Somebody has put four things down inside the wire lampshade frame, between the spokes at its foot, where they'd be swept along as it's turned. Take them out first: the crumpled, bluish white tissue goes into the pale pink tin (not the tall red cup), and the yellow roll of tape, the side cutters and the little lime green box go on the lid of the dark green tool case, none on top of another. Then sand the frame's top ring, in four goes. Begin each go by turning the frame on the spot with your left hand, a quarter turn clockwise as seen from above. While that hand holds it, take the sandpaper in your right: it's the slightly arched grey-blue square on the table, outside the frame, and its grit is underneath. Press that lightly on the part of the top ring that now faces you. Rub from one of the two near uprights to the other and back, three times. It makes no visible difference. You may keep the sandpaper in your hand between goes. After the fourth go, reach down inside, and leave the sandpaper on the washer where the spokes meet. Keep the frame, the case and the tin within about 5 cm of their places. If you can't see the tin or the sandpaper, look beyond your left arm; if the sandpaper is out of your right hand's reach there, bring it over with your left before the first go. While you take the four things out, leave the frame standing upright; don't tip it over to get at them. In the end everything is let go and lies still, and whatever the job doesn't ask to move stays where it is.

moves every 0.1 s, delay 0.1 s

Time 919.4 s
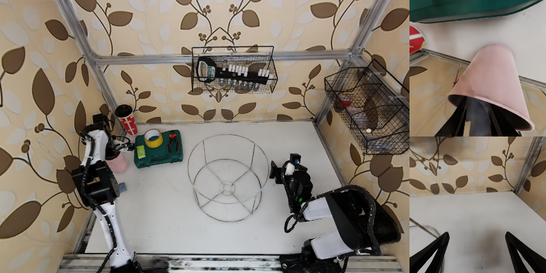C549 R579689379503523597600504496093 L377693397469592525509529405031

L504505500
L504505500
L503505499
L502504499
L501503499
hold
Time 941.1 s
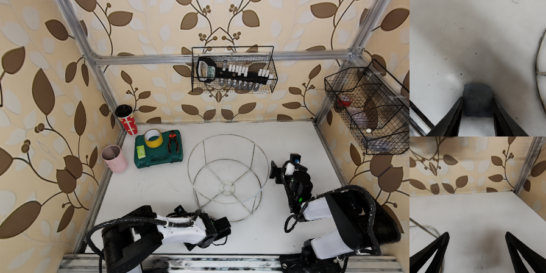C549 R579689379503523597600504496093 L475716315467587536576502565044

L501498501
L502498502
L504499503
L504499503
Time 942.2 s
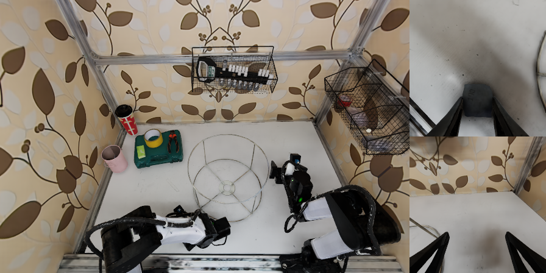C549 R579689379503523597600504496093 L475715315466587536576503565044

hold
hold
hold
R501502494496498499500 L501499500500501500516
R503505487492497497500 L501499500500501500516
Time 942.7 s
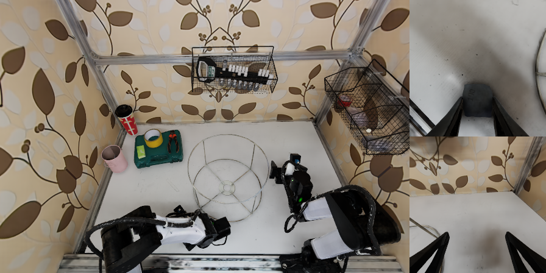C549 R579689379503523597600504496093 L475715315467587536576502565044

R504513475487495496489 L500494499500500500515
R504525465483494495489 L500490498
R503539460478493494494 L500486497500500501500
R502536455476493493489 L498479495499500503500
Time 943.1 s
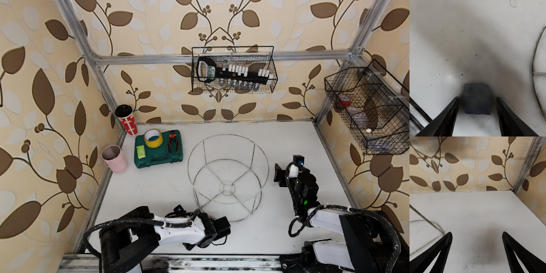C549 R581688372501528596600501498083 L476714315468587537576501565058

R503527452475493492489 L495473493499499505500
R504520449475493492494 L492469491498499506500
R503519447472495490495 L492462492499498505500
R500518446470495489495 L492458494500498503500
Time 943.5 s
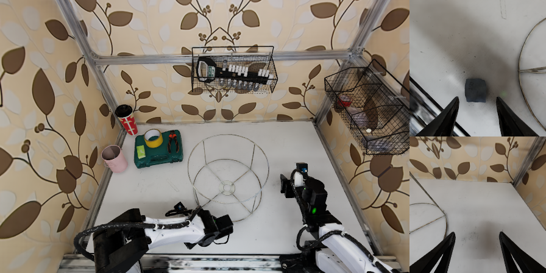C549 R582688360500539592600495503071 L477706314467587537576501565058

R499512448471496488500 L493456495501498502500
R497509451474497488500 L493455497502498501500
R496506454478498489500 L494455497502498501500
R496501457482499490500 L494455498502497501500
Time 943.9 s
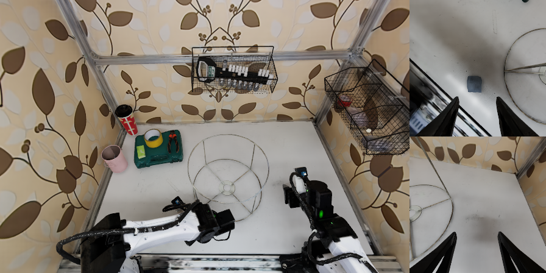C549 R579686348498556583599488511068 L478692315470587539575496566058

R493494466488497493500 L495455499503497500496
R489490474492496496500 L496455500503497500500
R485487481495494498500 L496455501503498500500
R492490487496497499500 L499456504504498499500
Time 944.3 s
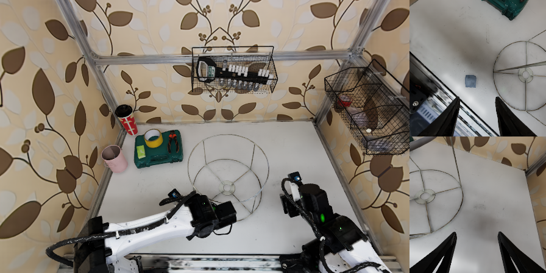C549 R573683339493564577596483523068 L480677316473587543573489567055

R500494493 L502458506504497498500
R506500496498504498500 L504458508504497497500
R506501497498504498500 L501473506502497499500
R506499498499503499500 L506485511502497501500
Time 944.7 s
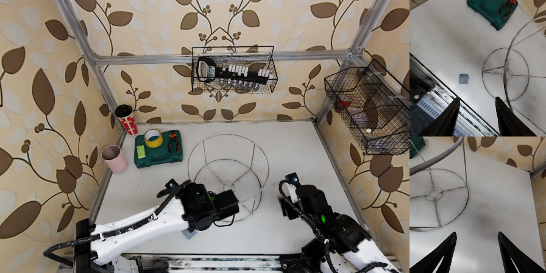C549 R571681337490565575595484526068 L483662318480586548571479567055

R505499499 L510495515501496502500
R503498500 L516496519502495500500
R502497500 L515496518502495499500
R501498500 L512496515502495499500
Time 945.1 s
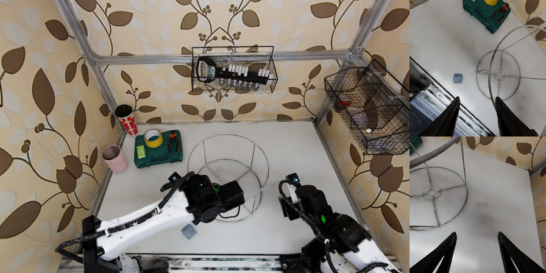C549 R571681336492566575595483525068 L487658323480585549569476568055

L509502513501496500500
L506507510500496501500
L504511509500496502500
L506511509500496501500
